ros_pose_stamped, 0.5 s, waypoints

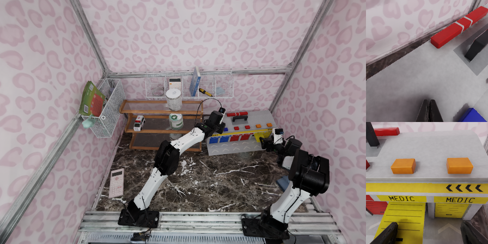R 466 -416 96, 92 23 -31, 23 -97 -4, 72. L 528 -123 151, 72 -42 -56, -51 -86 -1, 0. Camera -133 25 898, 66 9 -74, 8 -100 -5
right_pose: {position: {x: 0.4662, y: -0.4164, z: 0.0961}, orientation: {x: -0.806, y: -0.080, z: -0.580, w: 0.085}}
right_gripper: {position: 0.0715}
left_pose: {position: {x: 0.5278, y: -0.1225, z: 0.1512}, orientation: {x: 0.850, y: -0.235, z: 0.456, w: 0.120}}
left_gripper: {position: 0.0000}

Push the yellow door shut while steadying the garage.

right_pose: {position: {x: 0.4940, y: -0.4225, z: 0.0307}, orientation: {x: -0.815, y: -0.050, z: -0.572, w: 0.083}}
right_gripper: {position: 0.0723}
left_pose: {position: {x: 0.5215, y: -0.1172, z: 0.1226}, orientation: {x: 0.868, y: -0.242, z: 0.421, w: 0.105}}
